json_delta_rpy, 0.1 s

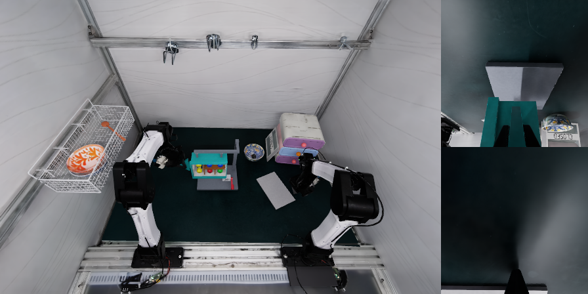R 284 -339 18, 0 1 -100, -92 -40 -1, 0. L 364 228 145, -1 -42 -91, 100 0 -2, 10. Camera -125 64 865, 64 -2 -76, -1 -100 1

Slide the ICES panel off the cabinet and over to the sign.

{"right": {"position": {"x": -1.9, "y": 4.7, "z": -0.3}, "rotation": {"roll": -0.3, "pitch": -0.1, "yaw": 1.5}}, "left": {"grip": 0.00}}
